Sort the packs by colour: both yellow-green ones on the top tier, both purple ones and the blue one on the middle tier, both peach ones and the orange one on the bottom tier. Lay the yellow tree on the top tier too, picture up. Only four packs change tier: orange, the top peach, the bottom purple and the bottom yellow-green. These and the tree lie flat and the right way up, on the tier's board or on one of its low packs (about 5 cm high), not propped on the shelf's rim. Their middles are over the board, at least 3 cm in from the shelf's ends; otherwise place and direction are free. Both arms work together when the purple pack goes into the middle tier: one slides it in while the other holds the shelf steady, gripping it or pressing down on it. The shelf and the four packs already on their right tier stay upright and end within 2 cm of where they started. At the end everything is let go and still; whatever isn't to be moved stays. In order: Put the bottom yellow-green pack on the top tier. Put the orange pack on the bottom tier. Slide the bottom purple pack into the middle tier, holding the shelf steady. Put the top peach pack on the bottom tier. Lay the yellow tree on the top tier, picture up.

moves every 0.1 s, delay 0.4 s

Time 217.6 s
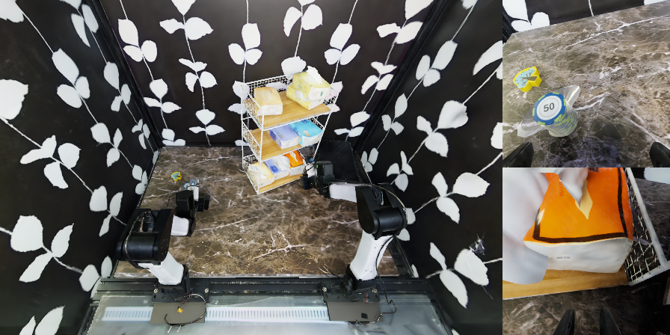C551 R569706400475564573595502531023 L439705375491548587598519499095

R473489495516496505510
R468485500518495506500
R469480507519496506500
R474480510518497507500
R479487508515498506500
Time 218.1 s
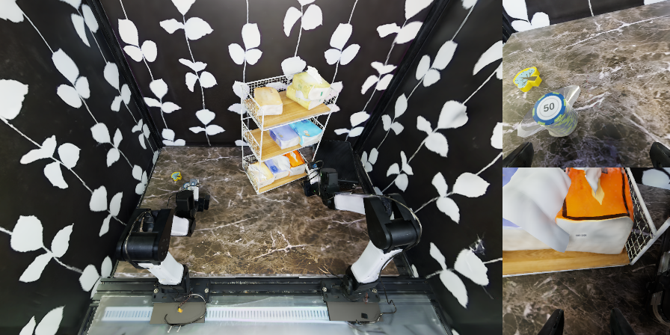C551 R568703390473559576594501533040 L439705375491548587598519499095

R482494505512499505500
R484496504510499505500
R486495505508499504500
R489496505507500504500
R490497504506500503500
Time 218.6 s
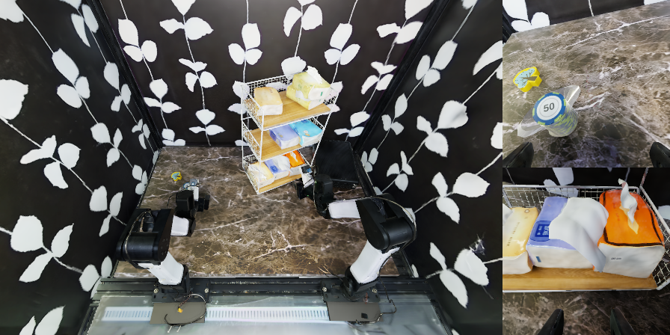C551 R557699389464543583592500540040 L439705375491548587598519499095

R489500502505500503500
R489501501505500503500
R492502501504500503500
R495503502502501502500
R498503502
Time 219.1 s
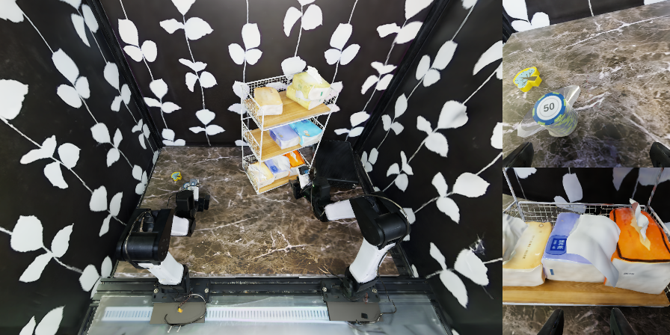C551 R553697390460534585591500543040 L439705375491548587598519499095

R498503502
R498504502
R498504502
R498504502
R499502502
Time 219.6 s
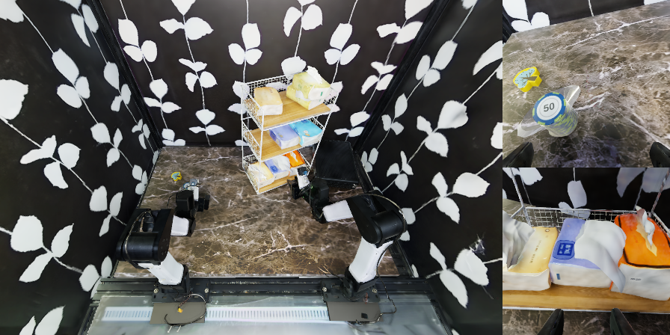C551 R551696390459530586590500544040 L439705375491548587598519499095

hold
R500498502
R500498501
hold
hold
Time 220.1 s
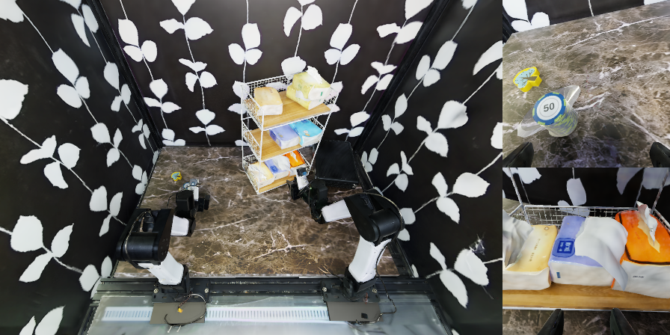C551 R551698390459531586590500543040 L439705375491548587598519499095

R495499507 L506499500501502500460
R492499513501501500500 L512497499502503499460
R485499524501502500500 L525494498504506498463
R481500531500503500500 L537491497506510497483
R484501528499504500500 L534491497506509497491
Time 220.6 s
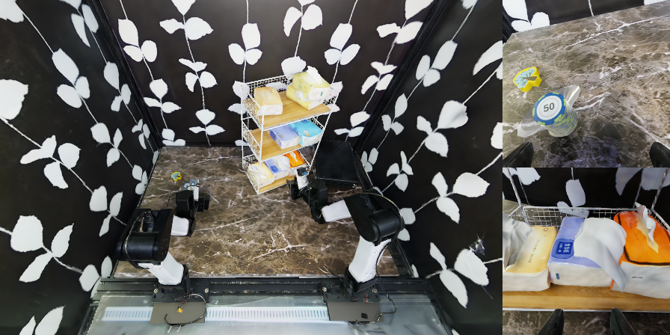C551 R551697390460530586591500542040 L439705375491548587598519499086

R489504524498503499500 L535487498507509495500
R493508519496503499500 L538485499508509494500
R494509520496503499500 L542484498508510494500
R493509519496502499500 L543484498508511493500
R493508518496501498500 L542485497508511493500
